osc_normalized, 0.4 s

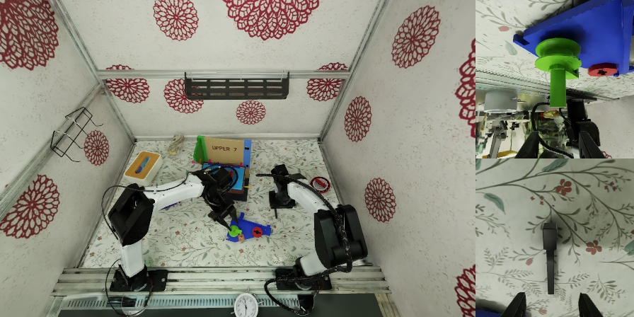R 277 -244 67, 17 0 -99, 0 -100 0, 42. L 174 -42 109, -46 -52 -72, 69 -72 7, 33. Camera -130 -64 879, 64 0 -77, -1 -100 0

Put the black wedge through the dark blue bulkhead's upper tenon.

[0.002, 0.000, 0.003, 0.000, 0.000, 0.000, 0.11, 0.000, 0.000, 0.000, 0.000, 0.000, 0.000, 0.28]
